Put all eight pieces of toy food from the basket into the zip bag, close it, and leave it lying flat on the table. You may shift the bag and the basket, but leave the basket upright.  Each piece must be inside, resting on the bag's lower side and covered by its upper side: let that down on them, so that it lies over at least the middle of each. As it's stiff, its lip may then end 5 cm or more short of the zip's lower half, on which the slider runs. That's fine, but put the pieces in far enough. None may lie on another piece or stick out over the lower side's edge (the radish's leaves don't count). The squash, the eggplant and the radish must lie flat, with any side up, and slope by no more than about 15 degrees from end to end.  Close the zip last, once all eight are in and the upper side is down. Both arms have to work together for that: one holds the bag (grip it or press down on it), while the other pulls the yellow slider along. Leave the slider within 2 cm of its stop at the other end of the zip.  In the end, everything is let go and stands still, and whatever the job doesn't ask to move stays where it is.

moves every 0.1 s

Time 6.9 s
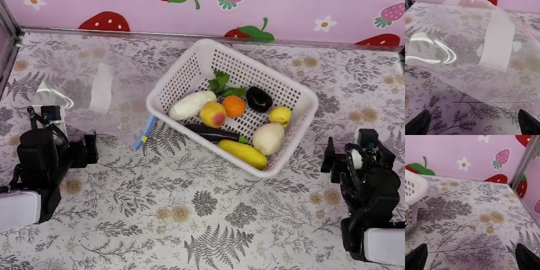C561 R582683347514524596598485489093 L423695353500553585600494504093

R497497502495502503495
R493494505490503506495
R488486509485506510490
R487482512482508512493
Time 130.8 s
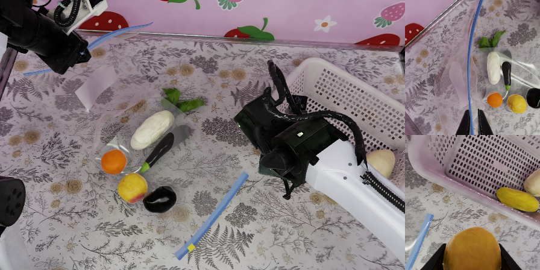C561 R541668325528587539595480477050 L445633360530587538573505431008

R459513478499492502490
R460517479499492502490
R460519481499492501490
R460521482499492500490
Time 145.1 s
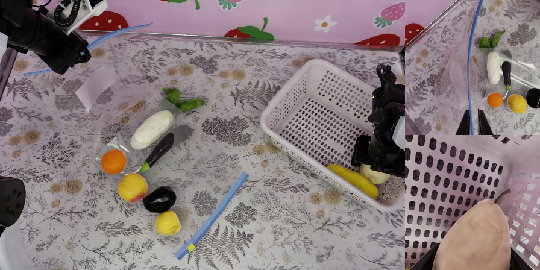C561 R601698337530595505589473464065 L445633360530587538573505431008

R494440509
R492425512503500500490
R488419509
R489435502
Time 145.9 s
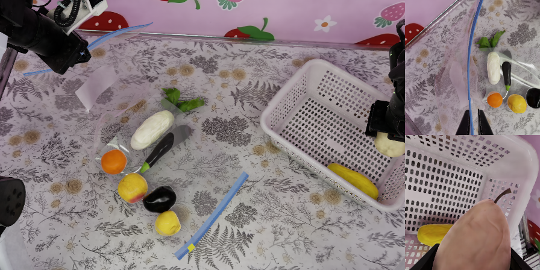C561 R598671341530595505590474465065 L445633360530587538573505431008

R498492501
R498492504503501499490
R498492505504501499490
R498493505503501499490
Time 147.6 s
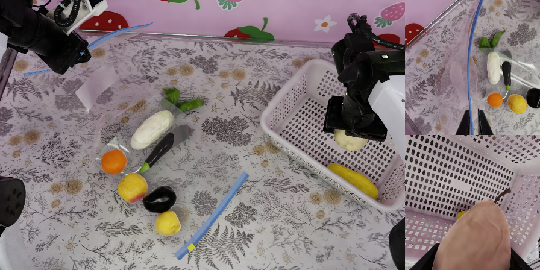C561 R574667342528595513593477470064 L445633360530587538573505431008

R456494491503499505490
R456493491503499505490
R455492493503499506490
R455490495504499506490
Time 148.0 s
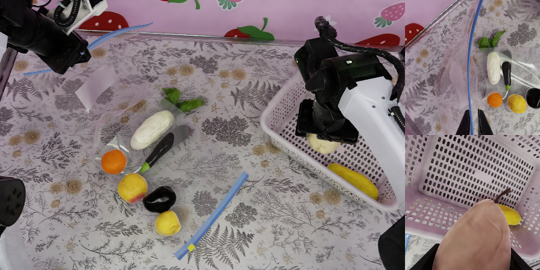C561 R560667341526595516594479474064 L445633360530587538573505431008

R454492496504499506490
R454498496502499506490
R454504496501499505490
R455509497501499505490
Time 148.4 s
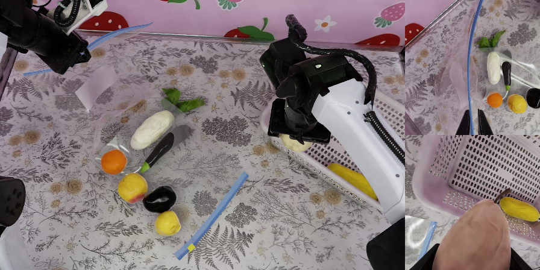C561 R545665340522595521596483477064 L445633360530587538573505431008

R455513496500499505490
R455514498501499505490
R454515501502499505490
R454517502503498506490
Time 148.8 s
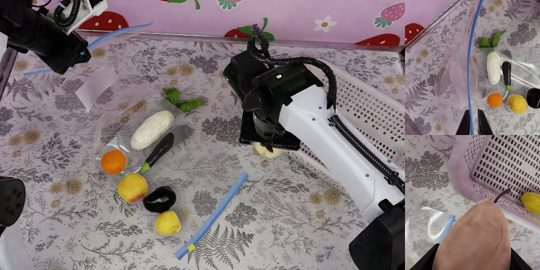C561 R531669338520595522597484480064 L445633360530587538573505431008

R454519502503498506490
R454519502504498506490
R454520502503498505490
R453519502504498505490
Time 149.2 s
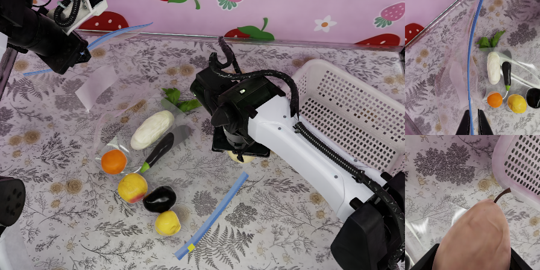C561 R518674337516595525598487484064 L445633360530587538573505431008

R453518503504498505490
R454517503504499505490
R455517504504499505490
R456518504504498504490
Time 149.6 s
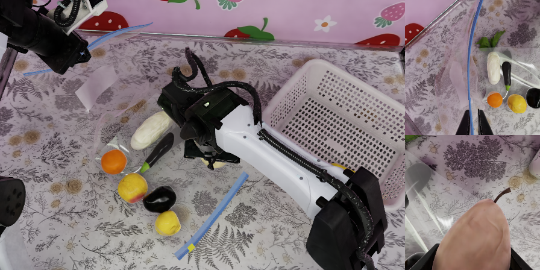C561 R504680336512595528599491487064 L445633360530587538573505431008

R458521504504498504490
R460522505505498503490
R471516506504499503490
R480518508504500502490
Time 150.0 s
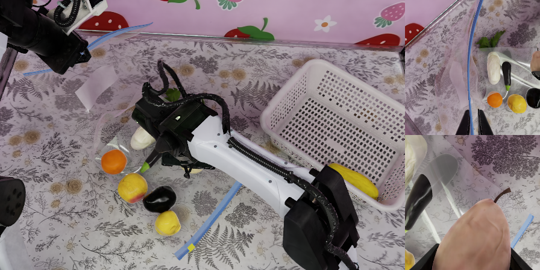C561 R493686336510595530599493490064 L445633360530587538573505431008

R486519510503501502490
R488521511503501502490
R490522509
R492520508
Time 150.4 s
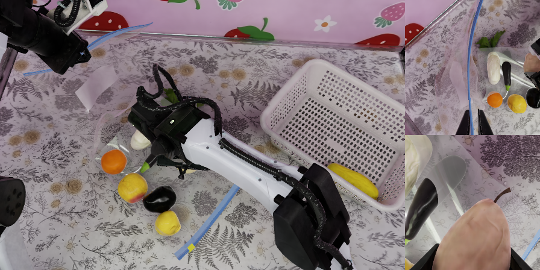C561 R490691338509594532599494489064 L445633360530587538573505431008

R495518507
R498518506
R500519504
R502520504
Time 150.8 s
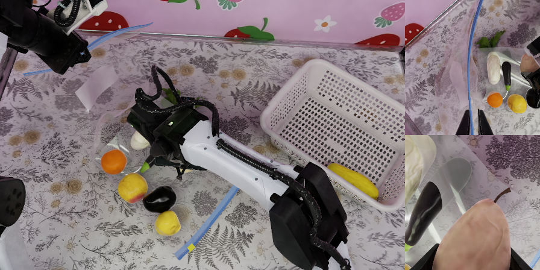C561 R489693339507594533599496489064 L445633360530587538573505431008

R502520504
R502519505
R502516504
R502514503
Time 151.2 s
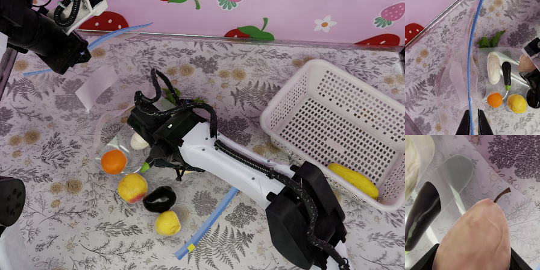C561 R488696340507594533599496489064 L445633360530587538573505431008

R502512502
R503511502
R504511502
R504511502
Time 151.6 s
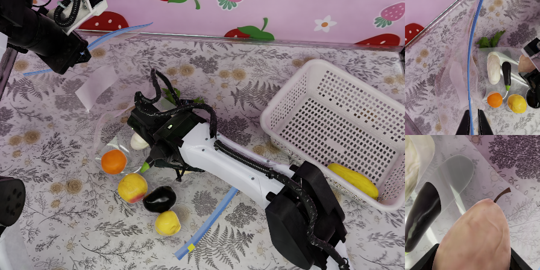C561 R488696340507594533599496489064 L445633360530587538573505431008

R503510502
R502507502
R501503502
R501499502
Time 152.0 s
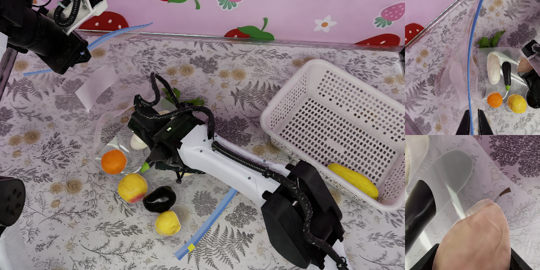C561 R489699340508594533599495489064 L445633360530587538573505431008

R501499502
R501499501
hold
hold
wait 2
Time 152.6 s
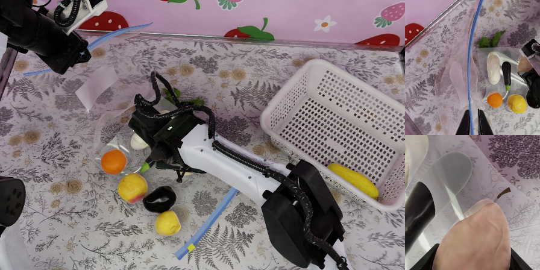C561 R489699340508594533599495490064 L445633360530587538573505431008

R500499500500499500514
R500499500500499500514
R500499500500500500513
hold
